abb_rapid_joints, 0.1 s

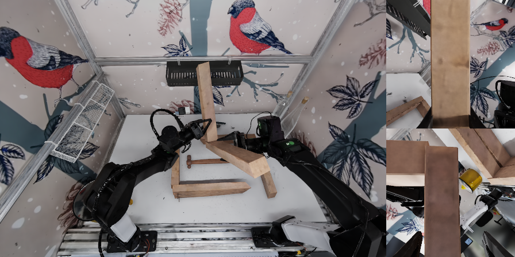R joints 17 74 67 -34 -59 95, 262 -72 293, 10 94 -32, -69 -16 -70, 75. L joints -30 100 59 54 26 -50, 396 -24 310, 52 -83 19, -67 -27 69, 34. Camera -51 48 798, 64 -1 -77, -3 -100 -1
T_ROB_R: MoveAbsJ [16.9,74.3,66.7,-33.7,-59.4,94.6], vmax, fine, tool0;
T_ROB_R: g_MoveTo 74.8;
T_ROB_L: MoveAbsJ [-30.5,99.7,59.1,53.8,25.8,-50.1], vmax, fine, tool0;
T_ROB_L: g_MoveTo 34.3;

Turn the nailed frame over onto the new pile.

T_ROB_R: MoveAbsJ [18.4,75.6,66.5,-29.2,-55.5,97.5], vmax, fine, tool0;
T_ROB_R: g_MoveTo 33.7;
T_ROB_L: MoveAbsJ [-30.5,99.6,58.9,53.6,25.8,-50.0], vmax, fine, tool0;
T_ROB_L: g_MoveTo 0.0;
